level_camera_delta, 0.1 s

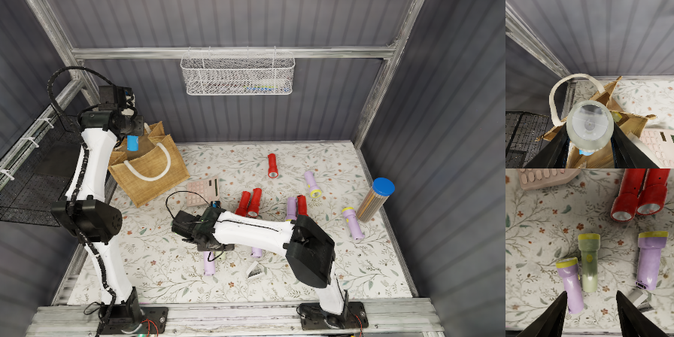R -120 770 327, -1 94 33, 100 -1 4, 60. L -430 565 664, -23 67 71, 97 21 12, 48. Camera 872, -1 77 64, 100 1 0

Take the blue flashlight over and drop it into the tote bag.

R502500502501500499501 L497510495495501500457
